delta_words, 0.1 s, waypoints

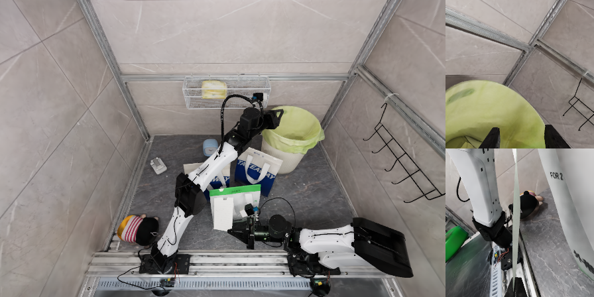R 28 735 210, -98 14 10, 16 56 81, 0. L 224 477 607, 75 -2 66, 55 -54 -64, 41. Camera 887, 0 76 65, 100 1 0

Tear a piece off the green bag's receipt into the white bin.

R left 2 up 6 near 1 tipaway 1 ccw 1 tipleft 1 close 1 L down 1 tipaway 0 open 1
